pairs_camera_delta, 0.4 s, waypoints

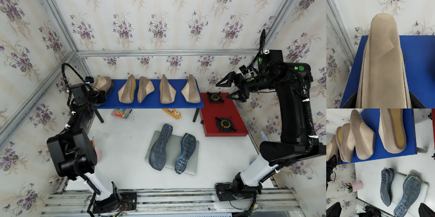R 281 -82 602, -61 11 79, 72 51 48, 94. L -387 -96 787, -5 -45 89, 100 -3 5, 60. Camera 789, 1 -65 -76

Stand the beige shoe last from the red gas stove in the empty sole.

R: rotation rx=+0.0 ry=+0.0 rz=+0.0 grip=+1 | L: position x=+2 y=+3 z=+3 rotation rx=-0.7 ry=+1.0 rz=+0.0 grip=-41
